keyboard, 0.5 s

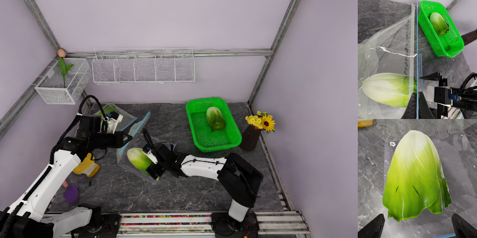R -130 804 373, -56 75 36, 55 0 84, 91. L -227 645 420, 60 62 50, 80 -50 -34, 3. Camera 894, -1 77 63, 100 1 0

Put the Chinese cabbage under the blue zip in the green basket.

R> r1 L> x3
